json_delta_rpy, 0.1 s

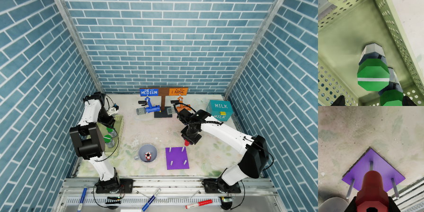R 215 -119 149, 2 2 -100, -71 -70 -3, 36. L 328 388 144, 1 0 -100, -51 -86 0, 68. Camera -128 61 883, 64 -1 -77, 0 -100 1

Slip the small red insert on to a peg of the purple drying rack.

{"right": {"position": {"x": -1.0, "y": 2.8, "z": -1.7}, "rotation": {"roll": 0.1, "pitch": -0.1, "yaw": 0.1}, "grip": 0.00}}
